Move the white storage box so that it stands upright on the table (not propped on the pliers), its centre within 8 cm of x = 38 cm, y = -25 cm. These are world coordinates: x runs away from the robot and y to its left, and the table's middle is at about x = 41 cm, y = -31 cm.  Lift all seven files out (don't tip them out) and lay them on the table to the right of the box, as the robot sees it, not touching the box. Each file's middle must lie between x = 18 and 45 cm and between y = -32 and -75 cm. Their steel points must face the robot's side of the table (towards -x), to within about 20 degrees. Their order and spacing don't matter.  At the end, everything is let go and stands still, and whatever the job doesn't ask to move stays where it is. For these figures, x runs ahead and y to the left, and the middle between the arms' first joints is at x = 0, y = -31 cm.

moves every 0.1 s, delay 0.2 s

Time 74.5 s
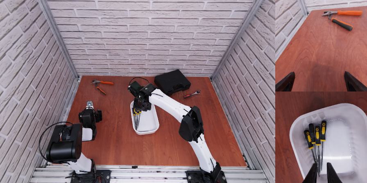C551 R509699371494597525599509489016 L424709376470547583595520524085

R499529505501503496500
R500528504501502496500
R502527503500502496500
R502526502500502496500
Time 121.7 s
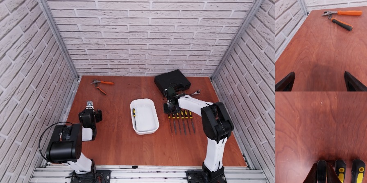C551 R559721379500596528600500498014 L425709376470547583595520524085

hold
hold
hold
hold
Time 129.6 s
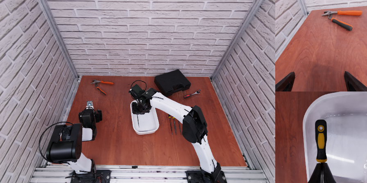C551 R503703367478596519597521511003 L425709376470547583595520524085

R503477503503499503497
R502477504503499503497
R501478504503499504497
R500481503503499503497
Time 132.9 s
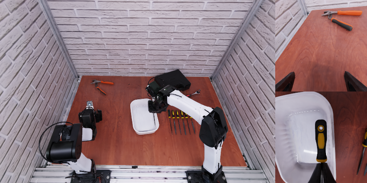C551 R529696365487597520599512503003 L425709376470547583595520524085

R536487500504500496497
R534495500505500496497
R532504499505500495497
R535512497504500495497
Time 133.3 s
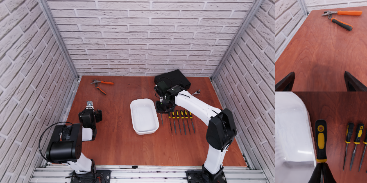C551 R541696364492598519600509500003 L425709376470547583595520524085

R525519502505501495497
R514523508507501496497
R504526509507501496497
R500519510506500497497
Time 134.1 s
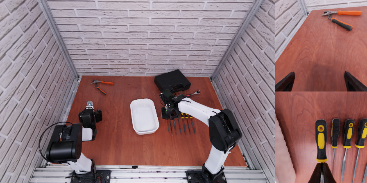C551 R552711362499598521600501497003 L425709376470547583595520524085

R499513506503500499497
R499511504503500499497
R499507504
R499507504
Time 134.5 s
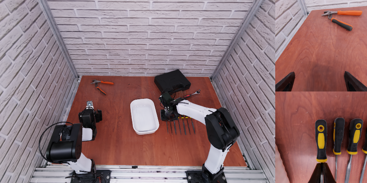C551 R552717363500598522600501497003 L425709376470547583595520524085

R500508503
R500510502
R501509501
R500505502
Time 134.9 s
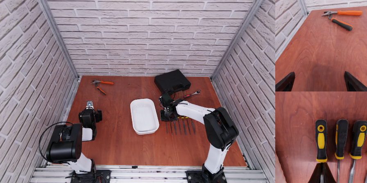C551 R552719363499597523600502497003 L425709376470547583595520524085

R500502502
R500501502
hold
hold
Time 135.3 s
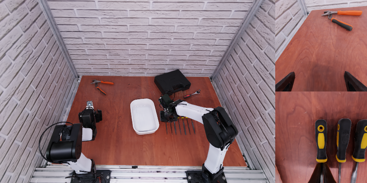C551 R552721363499597523600502497003 L425709376470547583595520524085

hold
hold
hold
hold
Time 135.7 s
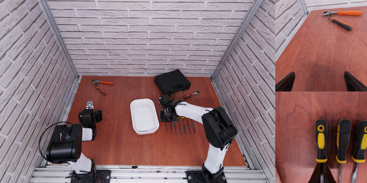C551 R552721364500597523600500497003 L425709376470547583595520524085

R500499500500500500514
R500499500500500500510
R500500500500500500507
hold
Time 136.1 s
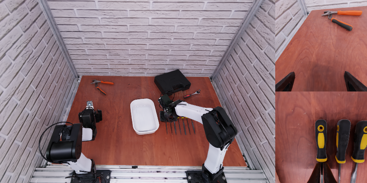C551 R552721364501597524600500497010 L425709376470547583595520524085

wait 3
R500491500
R500483500
R503461495
R505440492
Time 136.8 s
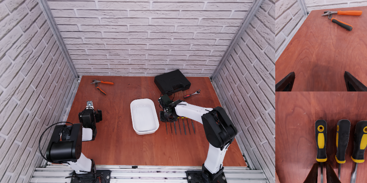C551 R552721363501597523600499497013 L425709376470547583595520524085

R511427482
R517424473
R519442470499499500540
R517460472497499498540
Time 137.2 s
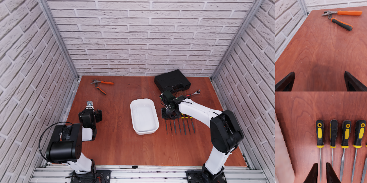C551 R553707362500597525600501497013 L425709376470547583595520524085

R511478481497499498528
R507488488498500499508
R504489494
R502489497
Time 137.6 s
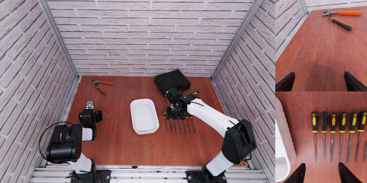C551 R557696355501597523600500497057 L425709376470547583595520524085

R502488498
R502488498
R501489499
R500493500
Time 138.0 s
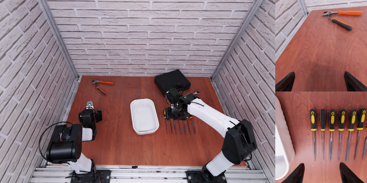C551 R558696354501597523600499497059 L425709376470547583595520524085

R500497501
hold
hold
hold
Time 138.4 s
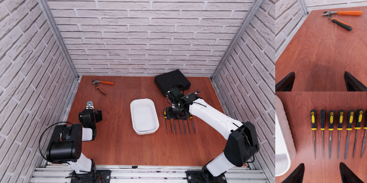C551 R558693353501597524600500497059 L425709376470547583595520524085

hold
hold
hold
hold
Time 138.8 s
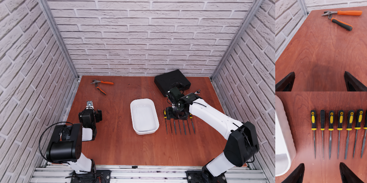C551 R558693353501597524600500497059 L425709376470547583595520524085

hold
hold
hold
hold
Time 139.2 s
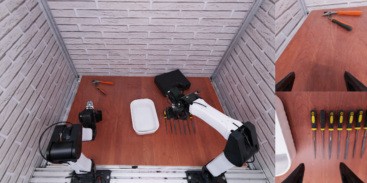C551 R558693353501597524600500497059 L425709376470547583595520524085

hold
hold
hold
hold
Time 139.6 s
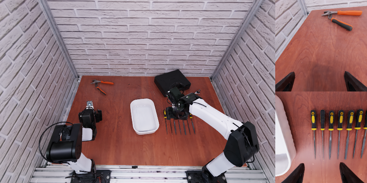C551 R558693353501597524600500497059 L425709376470547583595520524085

done
